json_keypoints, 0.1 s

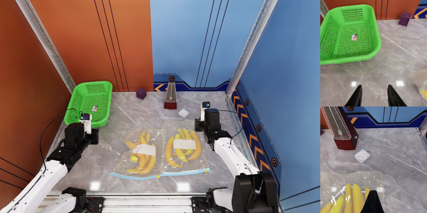R 375 -281 171, 80 1 -60, 1 -100 -1, 0. L 307 278 181, 83 2 -55, -1 -100 -5, 38. Camera -132 -63 880, 65 0 -76, 0 -100 0
{"right": {"points": [278.5, -282.9, 242.6, 374.4, -271.1, 170.8, 374.6, -291.1, 170.6]}, "left": {"points": [207.3, 275.8, 247.6, 307.0, 248.7, 180.0, 307.6, 307.1, 182.7]}}

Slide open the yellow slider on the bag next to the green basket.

{"right": {"points": [276.7, -268.4, 251.7, 362.5, -250.0, 169.3, 363.7, -269.9, 168.4]}, "left": {"points": [184.6, 264.2, 259.0, 271.5, 236.3, 176.0, 272.0, 293.6, 177.1]}}
